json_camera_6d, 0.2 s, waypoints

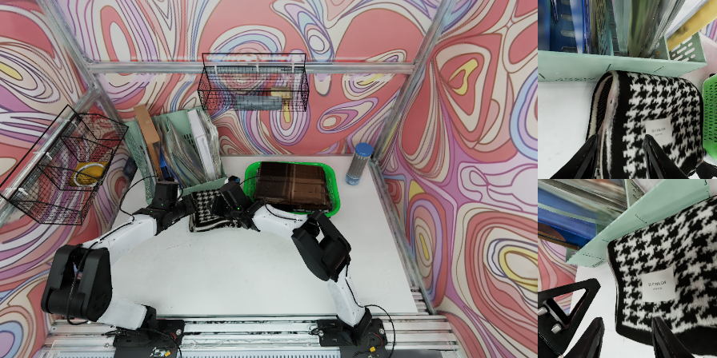R -195 101 916, -68 1 74, 70 31 64, 41. L -296 96 935, 11 -6 99, 91 -39 -12, 41. Camera 888, -1 -63 -78
{"right": {"position": [-0.195, 0.101, 0.916], "rotation": [0.225, -0.951, 0.213, 0.702, 0.310, 0.641], "gripper": 0.041}, "left": {"position": [-0.296, 0.096, 0.935], "rotation": [-0.399, -0.917, -0.014, 0.911, -0.394, -0.122], "gripper": 0.041}}

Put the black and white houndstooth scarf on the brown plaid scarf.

{"right": {"position": [-0.197, 0.101, 0.923], "rotation": [0.237, -0.950, 0.206, 0.705, 0.314, 0.636], "gripper": 0.042}, "left": {"position": [-0.297, 0.097, 0.935], "rotation": [-0.398, -0.917, -0.014, 0.912, -0.393, -0.120], "gripper": 0.042}}
